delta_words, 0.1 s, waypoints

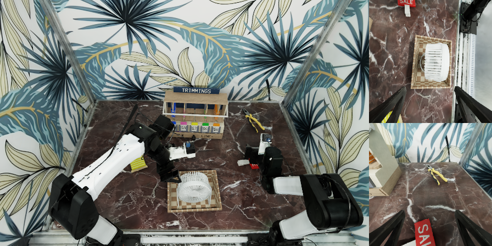R 359 801 499, 8 40 91, 100 -2 -7, 89. L -13 702 333, 51 85 -11, 11 -19 -97, 89. Camera 879, 2 78 62, 100 -2 0

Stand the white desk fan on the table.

L right 8 up 4 near 8 tipnear 2 cw 2 tipright 1
